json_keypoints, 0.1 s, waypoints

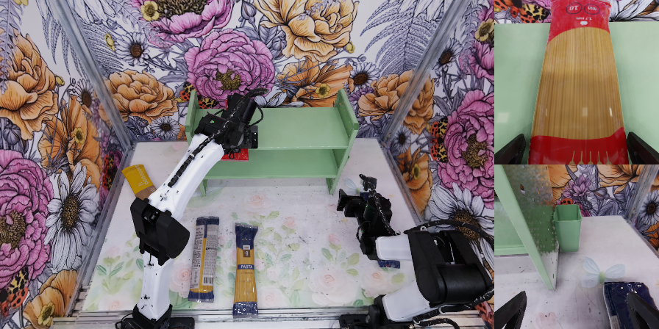R 387 -320 110, 95 -8 -31, -9 -100 -1, 94. L 477 89 297, 71 0 -71, -1 -100 -1, 94. Camera -138 57 894, 64 -1 -77, -2 -100 0
{"right": {"points": [273.2, -310.1, 147.5, 391.9, -262.6, 111.0, 382.0, -376.4, 109.5]}, "left": {"points": [392.1, 89.3, 382.2, 476.1, 32.3, 296.6, 477.4, 146.0, 297.7]}}

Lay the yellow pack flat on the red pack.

{"right": {"points": [273.3, -310.1, 147.6, 391.9, -262.6, 111.1, 382.0, -376.4, 109.6]}, "left": {"points": [373.3, 91.0, 416.1, 458.3, 33.1, 331.9, 459.6, 147.2, 332.1]}}
